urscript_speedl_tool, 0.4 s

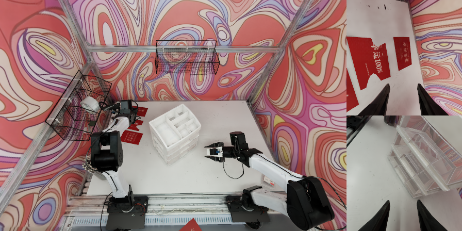R 187 760 359, -82 51 24, 0 -42 91, 50. L -270 750 630, -10 68 73, 25 -69 68, 48. Camera 879, 0 77 63, 100 0 0

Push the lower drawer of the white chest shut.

halt
